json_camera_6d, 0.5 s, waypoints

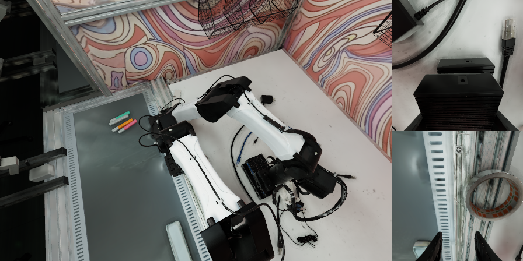R -41 133 634, 1 49 87, 92 -34 18, 41. L 253 179 646, -1 45 89, -93 33 -18, 67. Camera 710, 0 -47 -88
{"right": {"position": [-0.041, 0.133, 0.634], "rotation": [-0.382, -0.802, 0.460, 0.924, -0.336, 0.182], "gripper": 0.041}, "left": {"position": [0.253, 0.179, 0.646], "rotation": [0.370, 0.830, -0.418, -0.929, 0.325, -0.176], "gripper": 0.067}}

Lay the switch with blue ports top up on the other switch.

{"right": {"position": [-0.041, 0.133, 0.634], "rotation": [-0.383, -0.802, 0.459, 0.924, -0.336, 0.183], "gripper": 0.040}, "left": {"position": [0.251, 0.186, 0.653], "rotation": [0.378, 0.823, -0.423, -0.926, 0.331, -0.183], "gripper": 0.055}}
